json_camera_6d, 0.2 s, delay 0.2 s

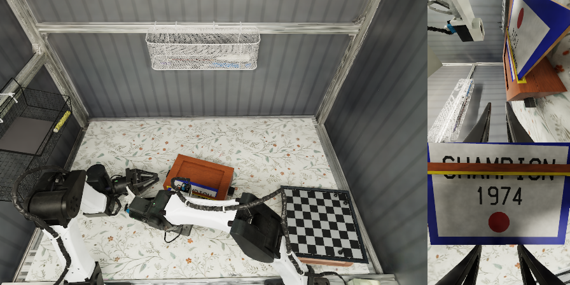R -107 263 832, 13 32 94, 95 23 -21, 60. L -212 127 888, 96 -20 20, -2 65 76, 25. Camera 882, 0 -63 -77
{"right": {"position": [-0.107, 0.263, 0.832], "rotation": [0.278, -0.921, 0.274, 0.952, 0.226, -0.207], "gripper": 0.060}, "left": {"position": [-0.212, 0.127, 0.888], "rotation": [0.277, 0.737, -0.616, -0.023, 0.646, 0.763], "gripper": 0.025}}

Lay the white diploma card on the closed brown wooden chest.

{"right": {"position": [-0.104, 0.252, 0.838], "rotation": [0.276, -0.921, 0.274, 0.954, 0.226, -0.199], "gripper": 0.060}, "left": {"position": [-0.212, 0.127, 0.888], "rotation": [0.277, 0.738, -0.616, -0.024, 0.646, 0.763], "gripper": 0.026}}
